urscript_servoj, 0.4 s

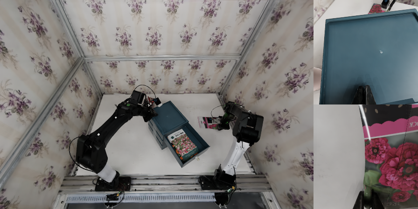R joints -22 122 86 -57 -1 -99, 359 -432 15, -2 5 -100, 98 -20 -3, 8. L joints -24 92 81 -40 32 34, 341 52 233, 27 -69 -67, -93 -36 -1, 0. Camera -133 49 889, 65 0 -76, -1 -100 0
servoj([-0.3765, 2.1356, 1.5045, -0.9899, -0.0202, -1.7281]) # right
rq_move(231) # right
servoj([-0.4246, 1.6076, 1.4119, -0.7039, 0.5547, 0.5864]) # left
rq_move(255) # left

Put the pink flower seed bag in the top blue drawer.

servoj([-0.3661, 2.0717, 1.6761, -1.2697, -0.0272, -1.7046]) # right
rq_move(255) # right
servoj([-0.4260, 1.6191, 1.4064, -0.7376, 0.5298, 0.5820]) # left
